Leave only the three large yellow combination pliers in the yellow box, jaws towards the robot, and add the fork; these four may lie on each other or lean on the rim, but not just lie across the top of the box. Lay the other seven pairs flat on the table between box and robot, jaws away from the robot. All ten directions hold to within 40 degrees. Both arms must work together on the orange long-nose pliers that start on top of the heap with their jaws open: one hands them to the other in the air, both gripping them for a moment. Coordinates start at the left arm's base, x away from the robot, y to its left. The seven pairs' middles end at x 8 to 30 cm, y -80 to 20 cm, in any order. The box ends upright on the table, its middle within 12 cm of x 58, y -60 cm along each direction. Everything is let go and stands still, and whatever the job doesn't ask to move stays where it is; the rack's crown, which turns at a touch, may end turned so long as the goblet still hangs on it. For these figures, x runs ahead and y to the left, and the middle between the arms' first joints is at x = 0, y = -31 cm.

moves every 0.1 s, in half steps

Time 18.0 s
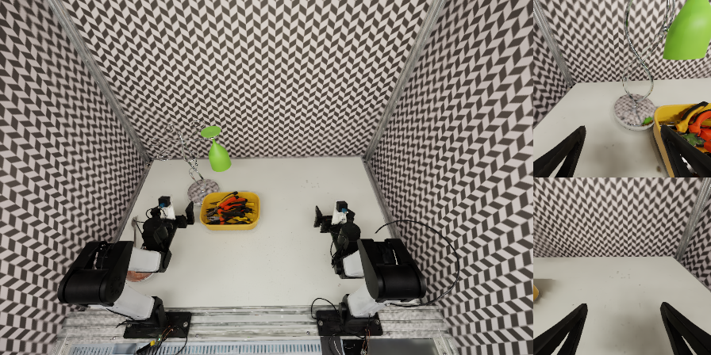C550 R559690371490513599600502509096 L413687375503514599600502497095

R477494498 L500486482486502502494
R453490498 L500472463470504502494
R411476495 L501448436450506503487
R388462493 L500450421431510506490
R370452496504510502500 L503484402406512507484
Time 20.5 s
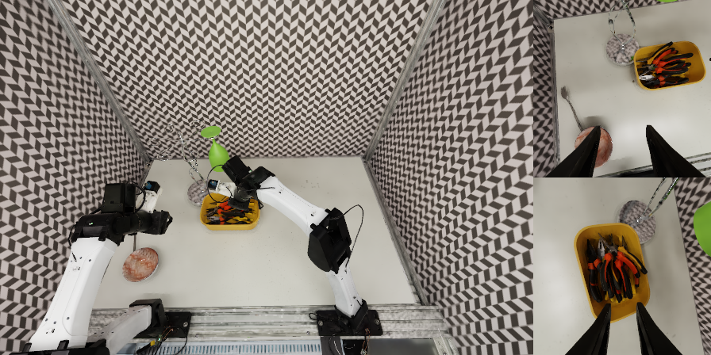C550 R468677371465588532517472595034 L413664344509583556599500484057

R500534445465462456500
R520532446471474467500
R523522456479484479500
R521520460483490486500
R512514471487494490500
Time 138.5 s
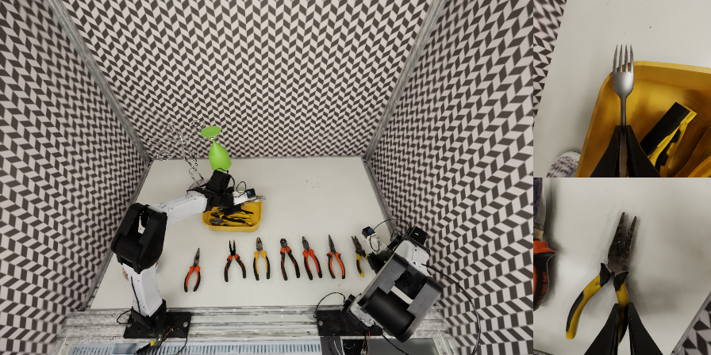C550 R595713325490596527591497542013 L473704384546579541523534409007

hold
hold
hold
hold
hold
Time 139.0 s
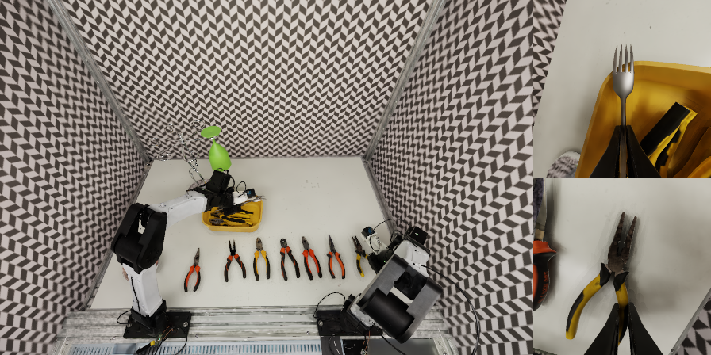C550 R595713325491596528591497542013 L473704384546579541523534409007

hold
R500500500500500500514 L502502499498500501518
R500500500500500500514 L502500499498500501518
R500500500500500500512 L502500499500500500514
L504492502
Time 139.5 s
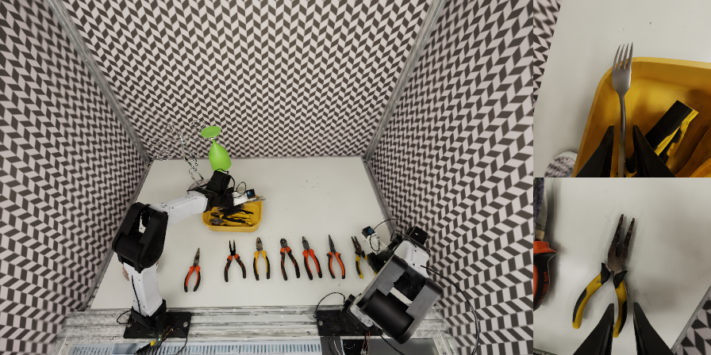C550 R595713325491596528591496542026 L472705383545580540523533408023

L504492502
L504492502
L504492502
L504492502
R497476500 L505470496
R497450500 L505448493
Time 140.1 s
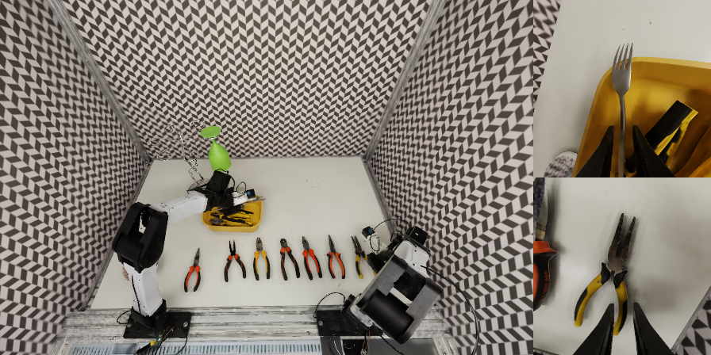C550 R595712325490596528591497542026 L472705383545580540523532408023

R475424511500502503500 L507418486
R453410522500506503500 L507388484
R399422536497514505500 L500374476505498496500
R364440541491522511500 L493378467502494496500
R348452547489532512505 L452416444493472492500
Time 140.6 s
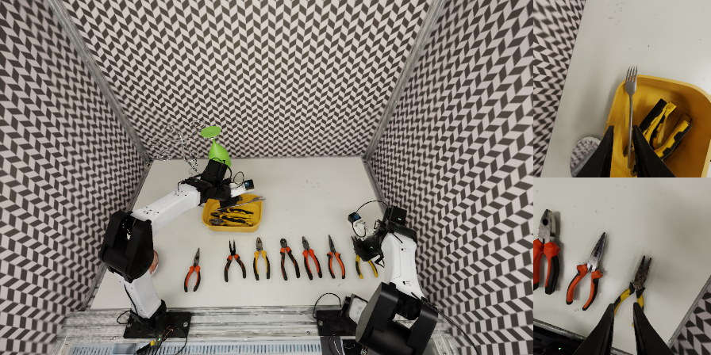C550 R577698332488595528589499545027 L472686381546578543525535410023

R354452551489544512505 L417450429488452489500
R361452562492552509505 L389476414484436485500
R360454567492556509500 L373488417483426483500
R360468570491556508500 L371488424486422480500
R358476574492556507500 L374488427486422480500
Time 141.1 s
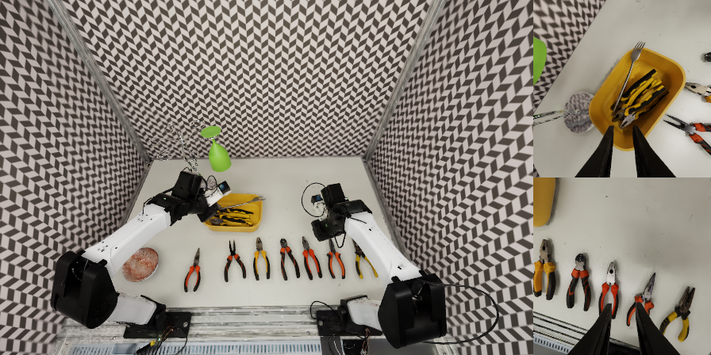C550 R543690343485596522595507532032 L451679365534578553559526424023

R355486577497554505500 L375490425486422480500
R352492580500550506500 L375494423486422480500
R349498582501548507500 L374500418483422480500
R346498585502546509500 L373504414483424480500
R353500581504542507500 L375506413482424482500
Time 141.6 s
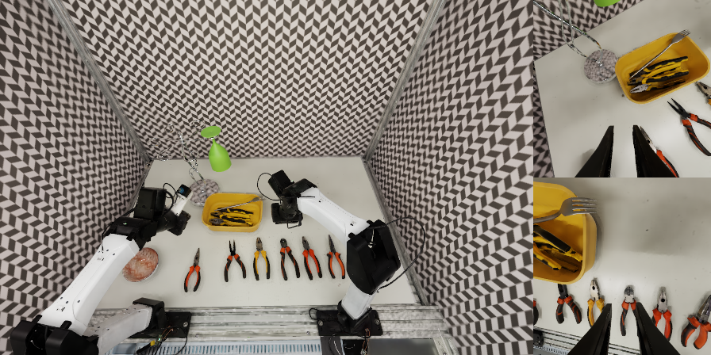C550 R509690357485597520599513511032 L425674351515577562591513461023

R364500572502538506500 L381510410480426480500
R410516551503530503500 L397514417482436482500
R451532535501524502500 L414518424483446483500
R489530518500518497500 L446520441484464485500
R496518517505512496500 L471520457487476488500
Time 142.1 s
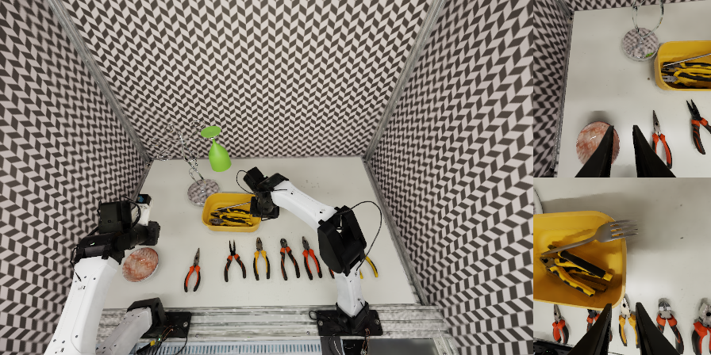C550 R494694362485597520599516498032 L405673339498580560600504498023

R497510518506508498500 L492518472489488491500
R499508520507506496500 L501512483493496492500
R499508520507504496500 L505508490498498494500
R499508520507504496500 L503506495
R499506517506502498500 L505504496
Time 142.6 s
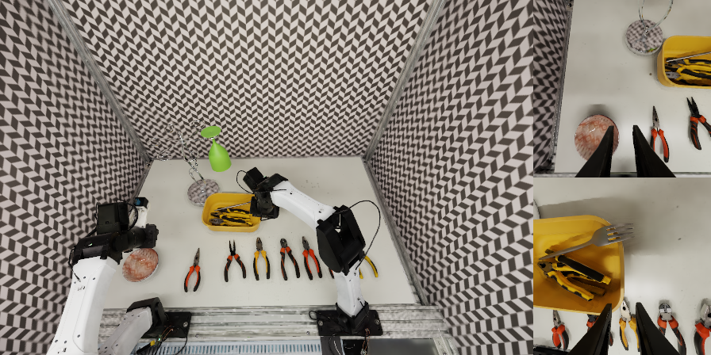C550 R494695364487597521599514495032 L404674337498582557600502501023

R498502513 L505504496
R497498508 L502504496
R497496505 L502506496
R497496503 L500508497
R498496501 L502506499
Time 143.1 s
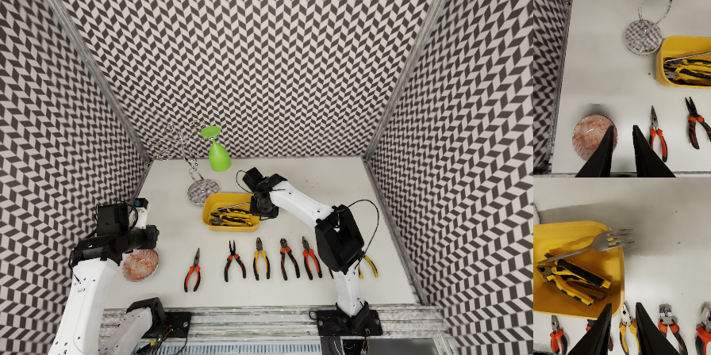C550 R494695365487596523599514495032 L405675336499582557600500501023

hold
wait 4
R494516500
R492532499
R489548502
R490560498
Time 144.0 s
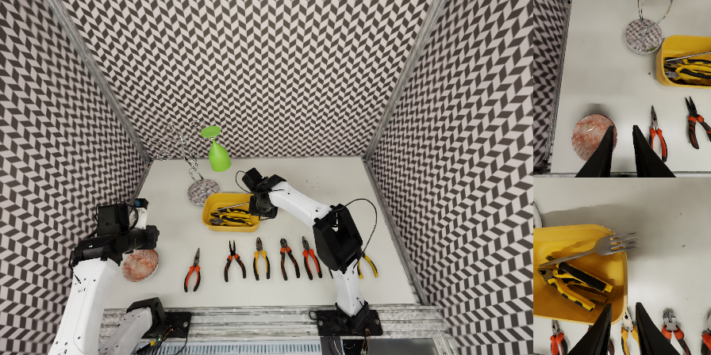C550 R493698366487596524599515496032 L405675336499582557600500502023

R492566497
R492566497
R490558498
R490554498
R495538497500500500493
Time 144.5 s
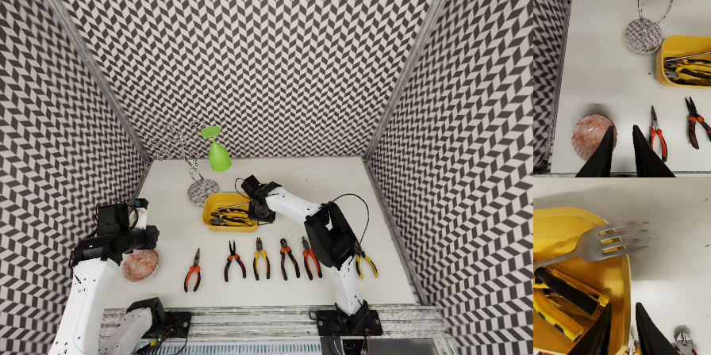C550 R491707367487596524599515496031 L405675336499582557600500502023

R498526494500500500493
R501516492
R502514490
R504514489
R505514488
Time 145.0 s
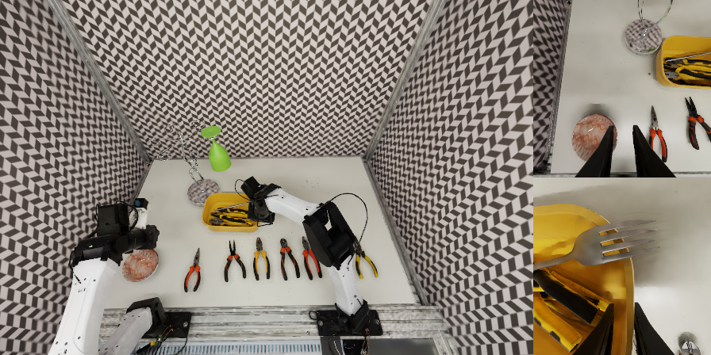C550 R491709367486596524599515496026 L405675336499582557600500502023

R504512489496500498492
R503506495499500498492
R502502499500500500495
hold
hold
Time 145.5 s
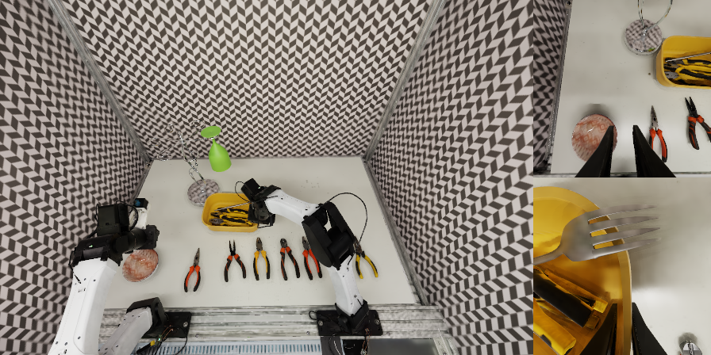C550 R491710366487596523599515496018 L405675336499582557600500502023

hold
R502498499499500498482
R502498499499500498482
R503500497499498498491
R500500497497500503495
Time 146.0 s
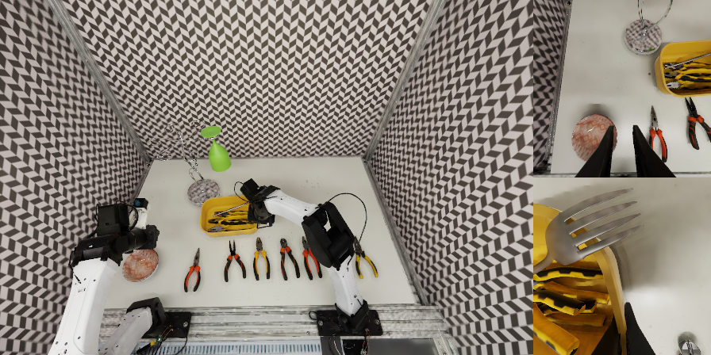C550 R491710366488596525599513496006 L405675336499582557600500502023

R499500496497500503495
R497500497497500503495
R497482497499500508495
R497464497502500517495
R512452505501496520495
R529440515503490521495
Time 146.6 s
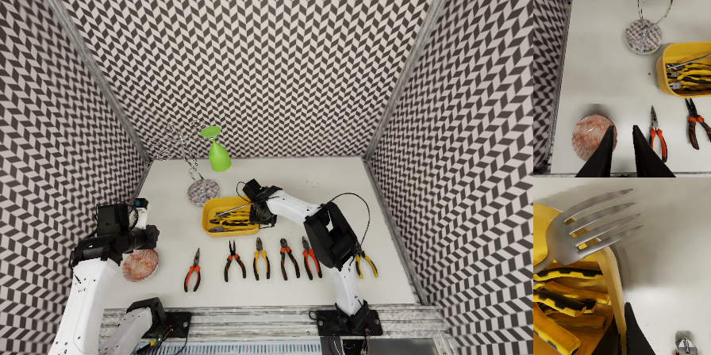C550 R494710365487597522599514496006 L405675336499582557600500502023

R544434533504484520495
R551430551510478521495
R541428554512480524495
R540428558514478525495
R538428560517474525495
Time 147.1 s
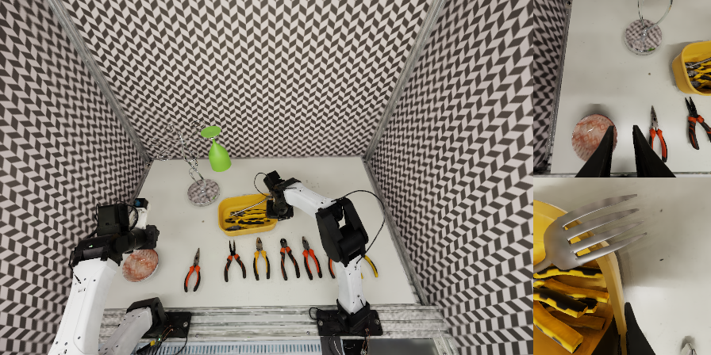C550 R510710371487598515599512504005 L405675336499582557600500502023

R526428554517474525495
R525428557516472528495
R527426562516470528495
R518426561516472528495
R519428568516470531495
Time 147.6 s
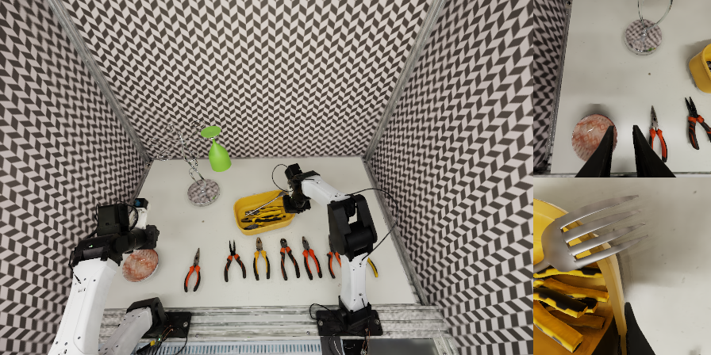C550 R526710376487598511598511515005 L405675336499582557600500502023

R516430574517468533495
R506432569516468534495
R509432566516468534495
R512434563516468534495
R504434554514470535495
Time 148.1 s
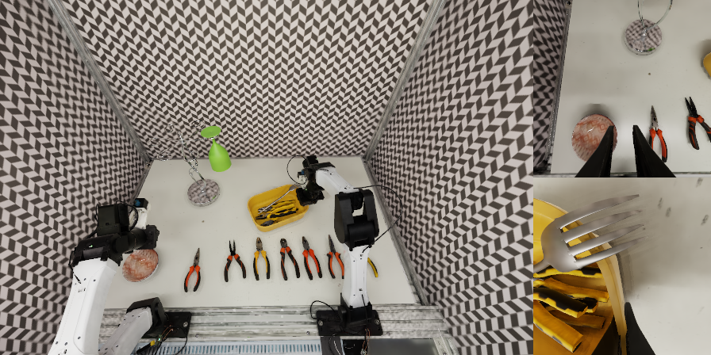C550 R540710386485598509595512528005 L405675336499582557600500502023

R503442550513472531495
R498446544513474528495
R493450538512476526495
R481450527511482525495
R477460525513486521495
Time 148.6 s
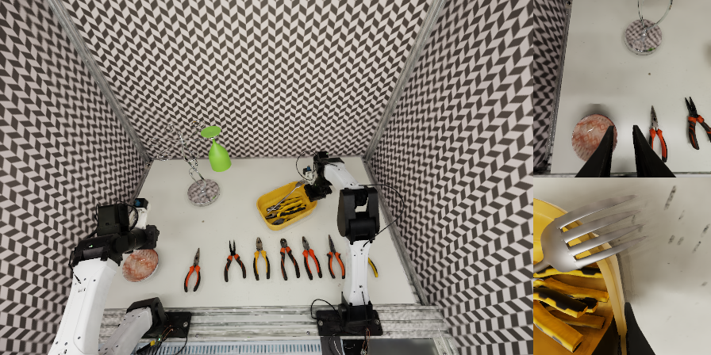C550 R547710391484598509592512537005 L405675336499582557600500502023

R476468524512488516495
R478474524512488514495
R480478525513490512495
R480484525513490510495
R481490524514492507495
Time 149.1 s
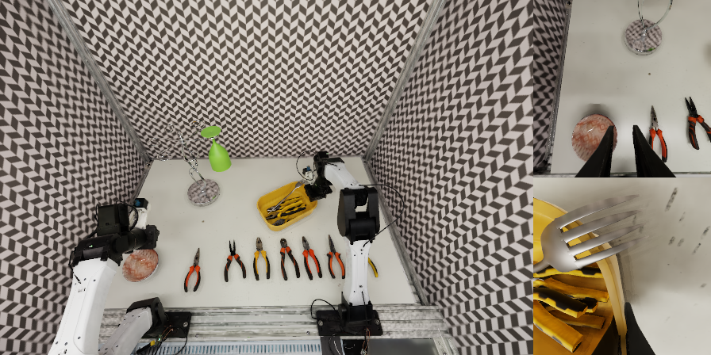C550 R547710391483598509591512539005 L405675336499582557600500502023

R481496524515492503495
R482502526516492500495
R485504526516492497495
R485504526514492498495
R485504526514492501495
R485504526514494501495
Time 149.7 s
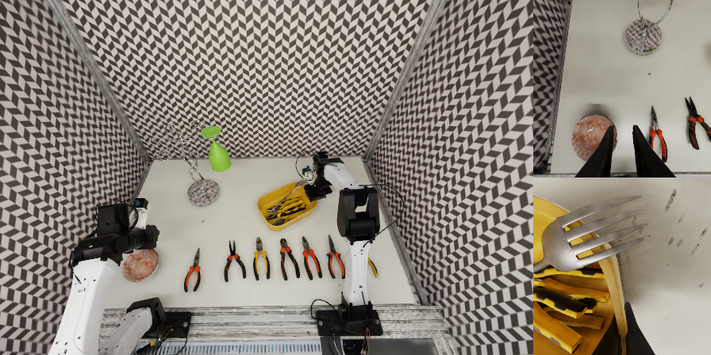C550 R548710391485598510591510540005 L405675336499582557600500502023

R485504526514494501495
R485504526513494502496
R485504526513494502496
R485504526513494502496
R485504526513494502496
R492502512506496500514
R502500499500500500511
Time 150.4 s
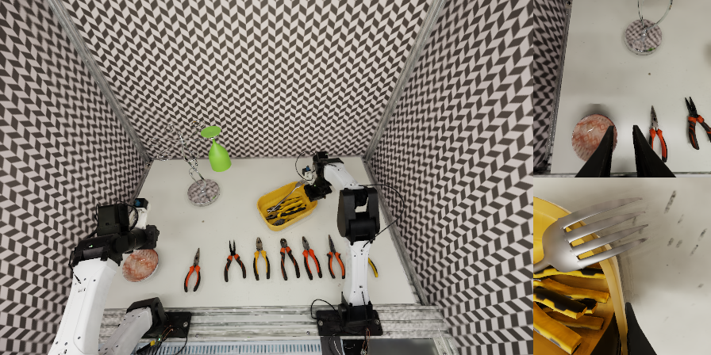C550 R547710391485598510591510540011 L405675336499582557600500502023

R502500499500500500527
R500502497498500501518
R499500498500500500510
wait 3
R502474499
R504448499
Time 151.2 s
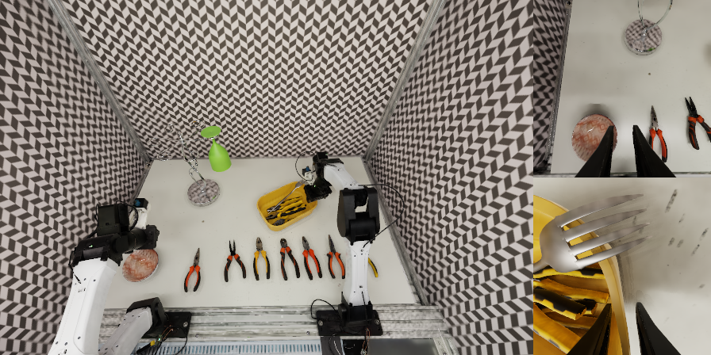C550 R548710391485598509591510540033 L405675336499582557600500502023

R506416500
R505388506
R499380498503508500500
R493388480498518501500
R482420455496540501500
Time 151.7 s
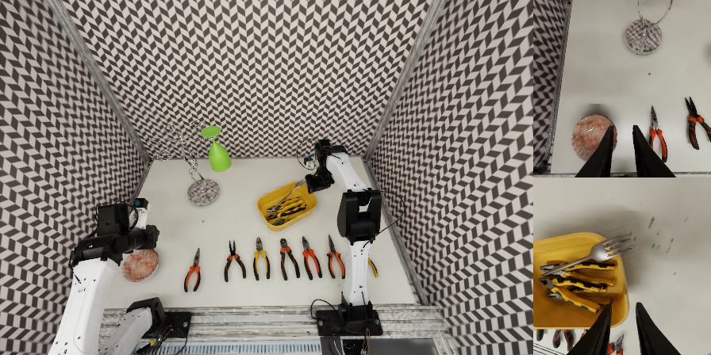C550 R547695392485598511593510536033 L405675336499582557600500502023

R469442440495562504500
R458456433497576503500
R453464443503582503500
R458472457506588500500
R465480462508592501500
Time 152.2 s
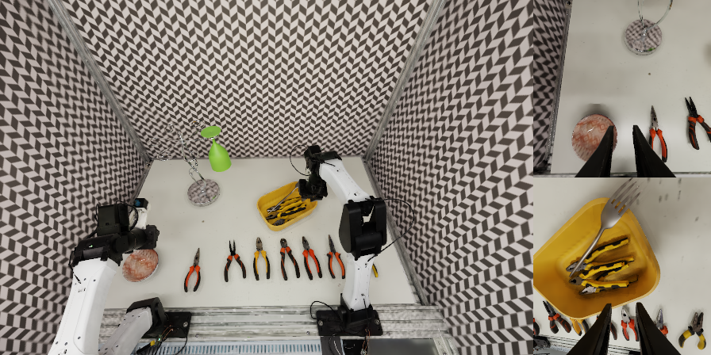C550 R537691377488599510599512494033 L405675336499582557600500502023

R464486465508594501500
R466490463508596501500
R463494466510596499500
R466498466511596501500
R467502465511596501500
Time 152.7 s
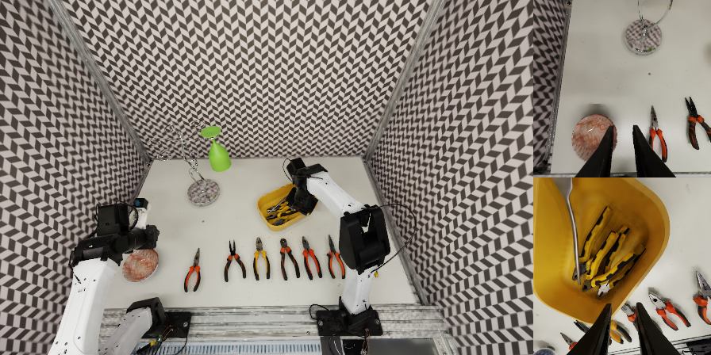C550 R528694365495599511583510445033 L405675336499582557600500502023

R468504466511596501500
R475498477513584500500
R481494484511570498500
R496488498513548497500
R507482508513532497500
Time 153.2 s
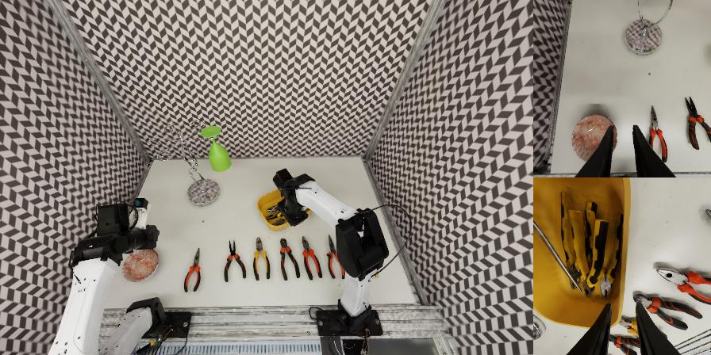C550 R521698359501599512555510417033 L405675336499582557600500502023

R512482511512518495500
R511480509510510497500
R511480509510506497500
R511480509510504497500
R509482508510504497500
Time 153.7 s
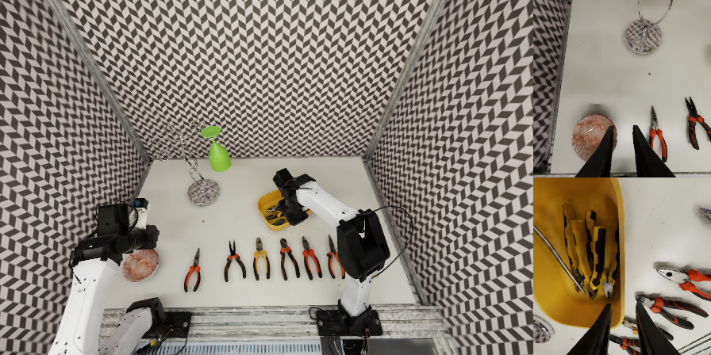C550 R522696360502599515551512415033 L405675336499582557600500502023

R507490505506502498500
R504498502
hold
hold
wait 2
R498524504
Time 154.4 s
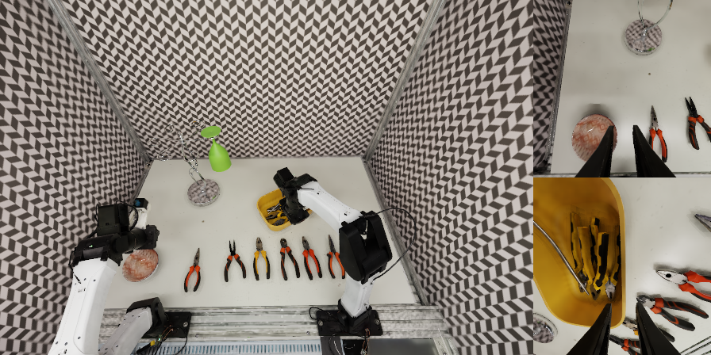C550 R523695360503598517550514414033 L405675336499582557600500502023

R497546508
R495564512
R492572515
R492576518
R493574516
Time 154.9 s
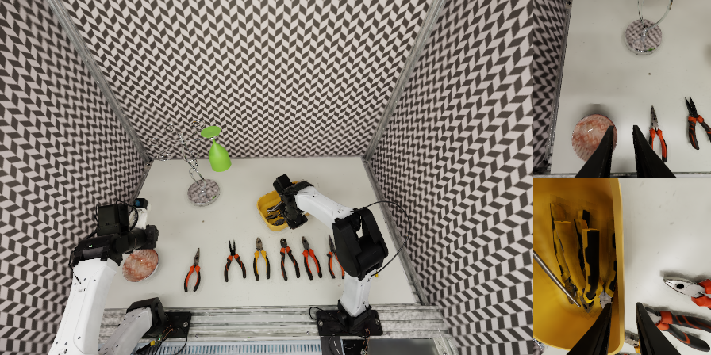C550 R523705361503599517550513414033 L405675336499582557600500502023

R493550514500500500493
R494530511500500500493
R495516510500500500495
R497516505
R500516503
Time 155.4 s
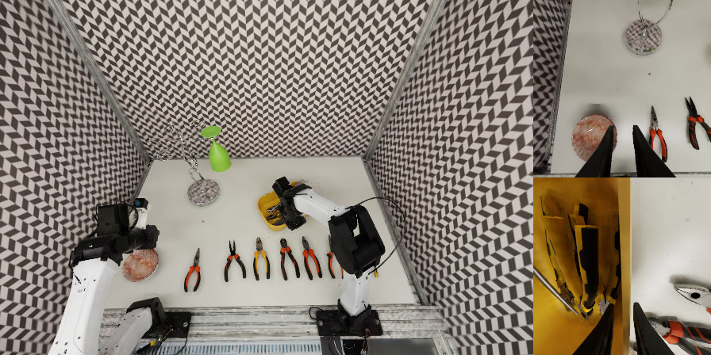C550 R522708362503598518550515415026 L405675336499582557600500502023

R500516503
R500514500496500498491
R500508500499500498491
R498500501500500500495
R500498503
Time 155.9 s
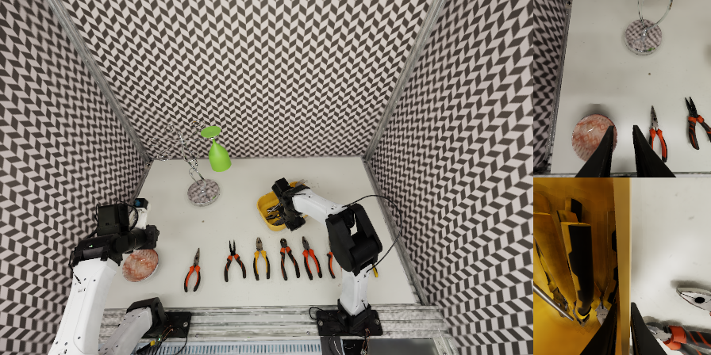C550 R522711362504599517550513414018 L405675336499582557600500502023

hold
hold
R498498501500500500482
R498498501500500500482
R498498501500500500495
R500496503
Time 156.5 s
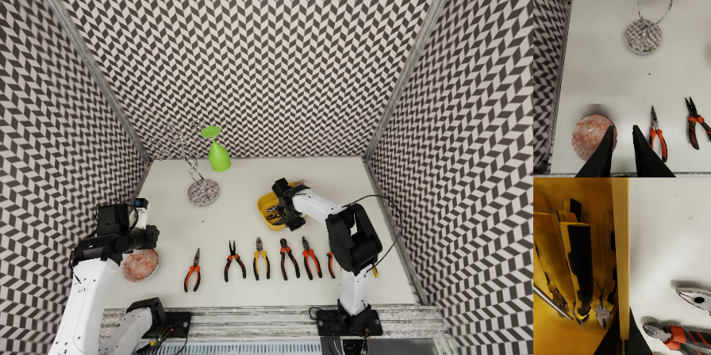C550 R522711362504599516550512414003 L405675336499582557600500502023

R500496503
R497496503
R498478504510500502497
R498460504517500504497
R515448514520490504497
R531436524524480506497
R548432540524466506497
R562430557522456507497
R565432573522448510497
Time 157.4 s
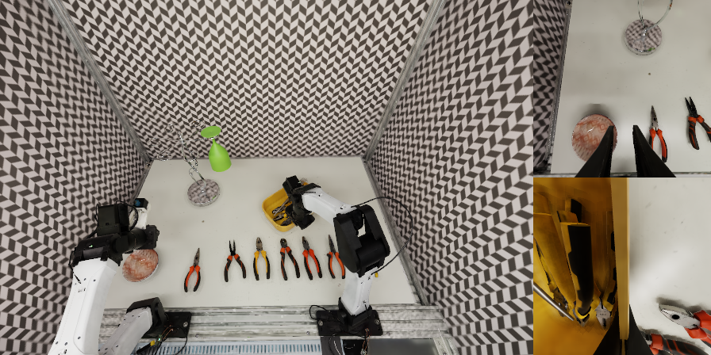C550 R532710364502599515562510422003 L405675336499582557600500502023

R559434581525442513497
R552434588526438515497
R541438594524436516497
R512442585527448516497
R506444590528448518497
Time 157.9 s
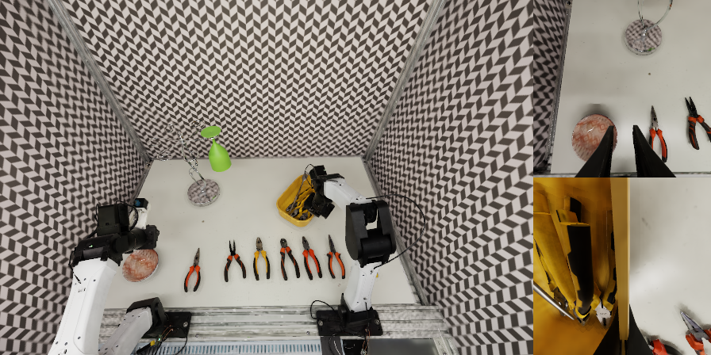C550 R549709372498599512580509441003 L405675336499582557600500502023

R512444590527444519497
R497444582527452522497
R506444587527452522497
R515444588524448522497
R503442580524456522497
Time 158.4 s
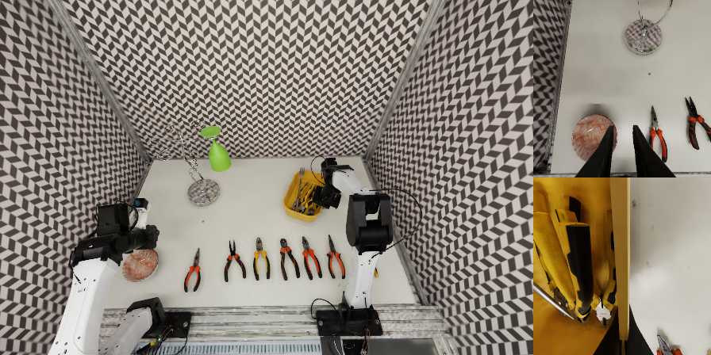C550 R557709382492599510592511463003 L405675336499582557600500502023

R508446583524454522497
R511446580522450523497
R499446569521456524497
R499454569518458521497
R497458558516460518497
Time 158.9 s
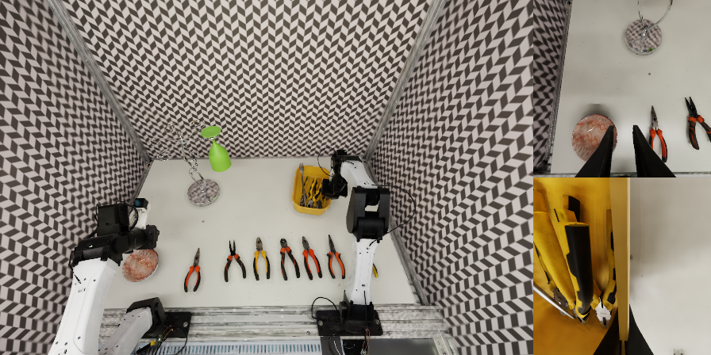C550 R566710393489599509598512484003 L405675336499582557600500502023

R494460555512462516497
R487462540513472518497
R481470524509478513497
R482476516505484509497
R484482519505484506497
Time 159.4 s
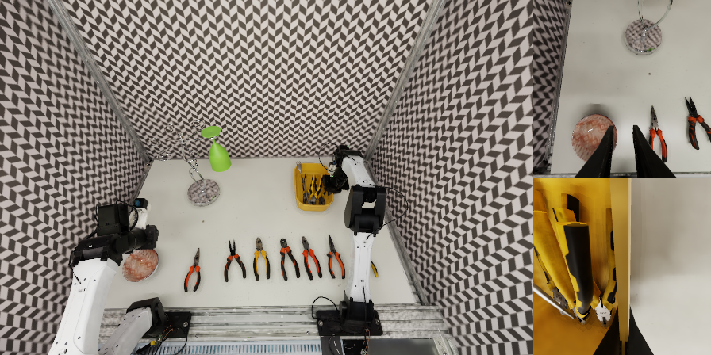C550 R568710399488599507599512497003 L405675336499582557600500502023

R486484515504486505497
R487490509504490502497
R488496508503492497497
R488502505502494496497
R487508506502494493497
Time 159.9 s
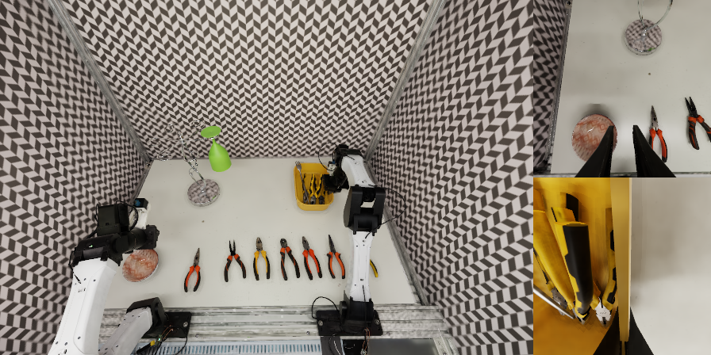C550 R568711400488599507599512499003 L405675336499582557600500502023

R487510506501494492497
R488510505499494493497
R488508505500494494497
R488508505500494497497
R487508503
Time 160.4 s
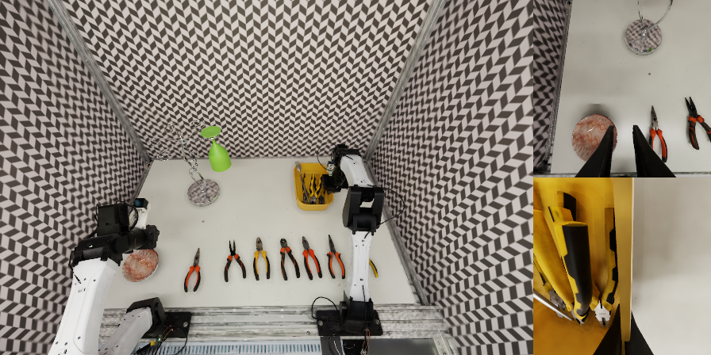C550 R568711400490599507600510500003 L405675336499582557600500502023

R487508503
R487508503
R490508503
R490508503
R491510502
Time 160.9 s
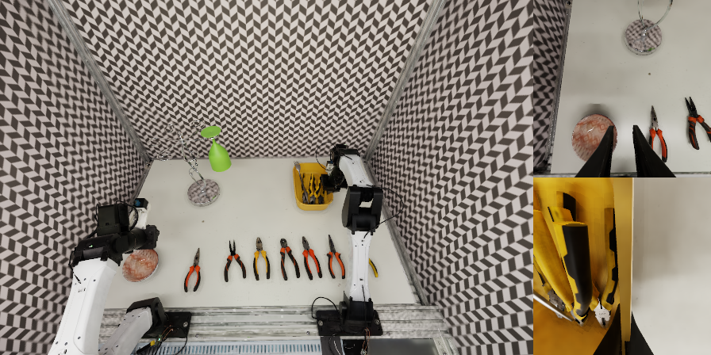C550 R568711401491599507600509501003 L405675336499582557600500502023

R493508501
R496508501
R496508501
R496508501
R497504500500500500514
R502500499500500500512
R502500499501500502528
R509494495500504506519
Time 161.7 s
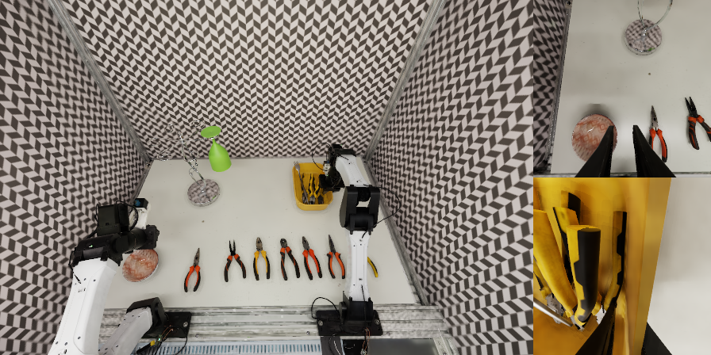C550 R566712402495600507600505504023 L405675336499582557600500502023

R510494494498506507510
R503494492498506510500
R503494492498506510500
R503494492498506510500
R506472492498506510500
R503450492498504510500
R506424495501504507500
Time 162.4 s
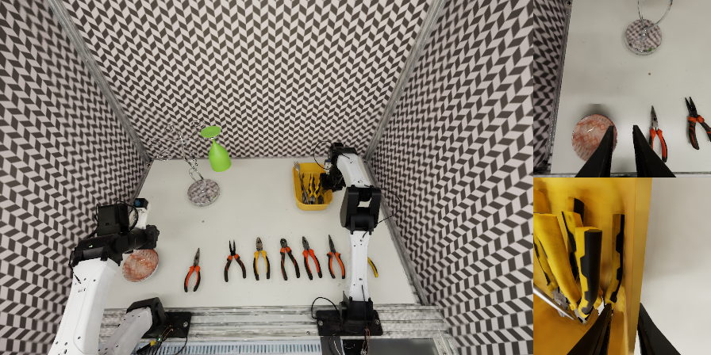C550 R566709401493600507600506503033 L405675336499582557600500502023

R509410492
R513406478504504502500
R515404469508504501500
R529414423514504498500
R543398394527504495500
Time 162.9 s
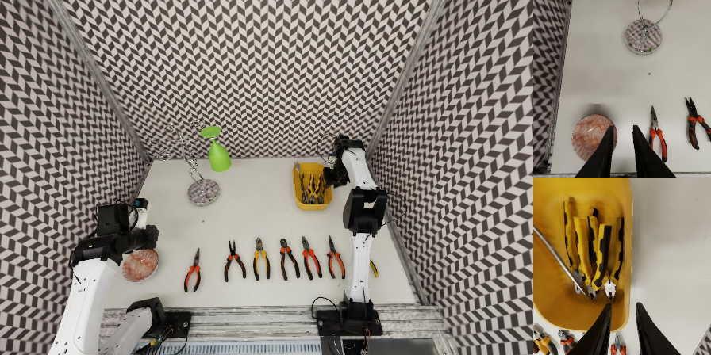C550 R568696395492599509600508502033 L405675336499582557600500502023

R556384378543504492500
R561376400559502489500
R557398425557500490500
R549424434549500490500
R536448459536498493500
